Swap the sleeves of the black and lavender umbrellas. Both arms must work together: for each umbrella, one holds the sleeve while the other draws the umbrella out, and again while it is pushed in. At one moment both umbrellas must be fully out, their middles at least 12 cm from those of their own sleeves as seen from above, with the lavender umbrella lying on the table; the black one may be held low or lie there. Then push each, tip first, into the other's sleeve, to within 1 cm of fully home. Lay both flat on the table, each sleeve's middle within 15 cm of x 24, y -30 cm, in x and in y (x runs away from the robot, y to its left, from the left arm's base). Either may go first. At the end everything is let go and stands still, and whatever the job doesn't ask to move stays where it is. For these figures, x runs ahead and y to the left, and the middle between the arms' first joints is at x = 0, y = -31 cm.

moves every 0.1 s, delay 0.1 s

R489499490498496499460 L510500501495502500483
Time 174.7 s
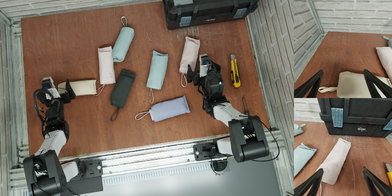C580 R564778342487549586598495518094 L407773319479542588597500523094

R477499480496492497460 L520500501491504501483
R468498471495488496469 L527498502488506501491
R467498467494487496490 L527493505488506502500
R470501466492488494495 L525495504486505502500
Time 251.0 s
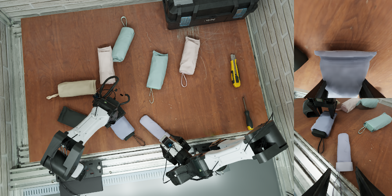C580 R522784257448563558571494570056 L467795284499600499577501563053

R451496491496502505492
R451497492496503504492
R455497494497503503492
R453498494497503503492
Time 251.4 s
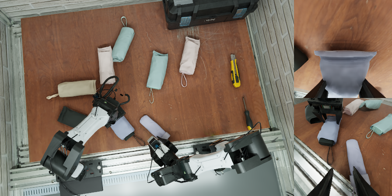C580 R507785255449562560574496567043 L467795284499600499577501563053

R454500495497504502492
R458501496497504502492
R463507499497503502492
R469514503498503502492
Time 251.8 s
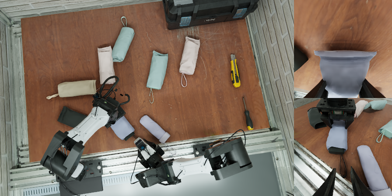C580 R496786254451562562577497564033 L467795284499600499577501563053

R474521507498502501492
R477523508498500501492
R480516508497499502492
R480509507497498503492
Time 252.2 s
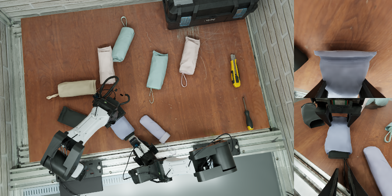C580 R492793258454562564579496561021 L467795284498600500577501563054

R481505507497498503492 L503500493497501498500
R480504509497499503492 L506501487494502497500
R480502510497499502494 L508501481492502496500
R479501511497499503495 L509502475489502495500
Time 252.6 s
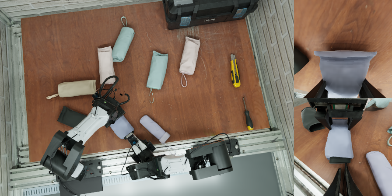C580 R488793261452559565580498561008 L466796285499600500577501563054

R479502510497499502495 L509502476490502496500
R481502509497498501495 L508501477490502496500
R482502506497498501500 L508501478491502496500
R482502506496499502500 L508501478490502496500
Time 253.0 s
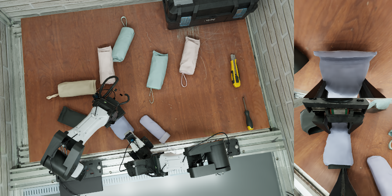C580 R487793262452559565579496561000 L466796284498600499578502563054

R487503501496499502500 L507500483492501497500
R490504497495499502500 L506500486494501497500
R493505494495499502500 L505500489495500498500
R495506492495499501500 L505500491496500498500
R497506490495499501500 L504499493497500498500
